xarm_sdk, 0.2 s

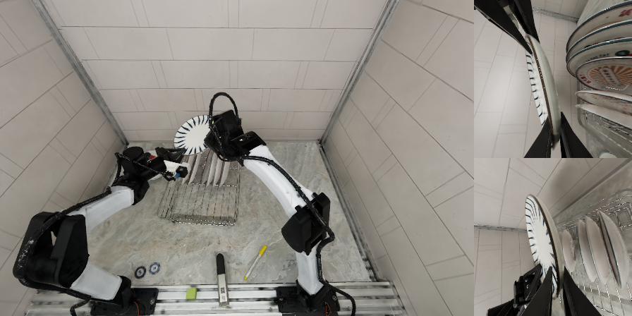R 463 27 291, 64 49 -59, -17 -66 -73, 12. L 459 144 245, 73 -68 -12, -19 -3 -98, 9. Camera -52 -61 806, 65 -1 -76, -1 -100 1
right.set_servo_cartesian([463.0, 26.9, 290.8, -129.0, -19.5, -37.2])
right.set_gripper_position(116)
left.set_servo_cartesian([458.7, 143.9, 244.9, -96.9, -8.7, -131.8])
left.set_gripper_position(82)

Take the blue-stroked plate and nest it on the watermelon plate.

right.set_servo_cartesian([461.1, 26.8, 289.1, -130.2, -19.8, -36.3])
right.set_gripper_position(317)
left.set_servo_cartesian([454.6, 143.1, 238.2, -97.4, -9.1, -131.9])
left.set_gripper_position(0)
